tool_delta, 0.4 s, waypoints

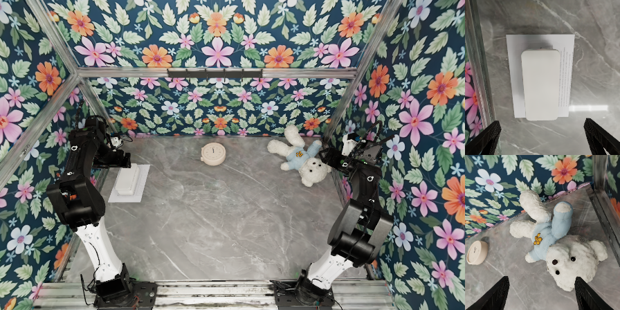R 393 727 556, -23 59 77, 87 48 -10, 71. L -477 788 548, 0 98 20, 100 -1 1, 91. Camera 935, 1 79 61, 100 -1 0

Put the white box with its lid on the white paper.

R500500500500500500501 L499498502501500499501
